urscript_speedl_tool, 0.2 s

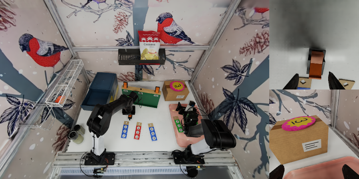R 409 772 482, 19 15 97, 97 9 -21, 96. L -49 844 438, 2 99 10, 100 -2 0, 45. Camera 899, -1 77 64, 100 1 0

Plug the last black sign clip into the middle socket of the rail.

speedl(in_tool([0.000, 0.000, 0.000, 0.00, 0.00, 0.00]), a=5) # right
rq_move(0) # right
speedl(in_tool([0.026, 0.017, 0.007, -0.01, 0.02, 0.01]), a=5) # left
rq_move(132) # left
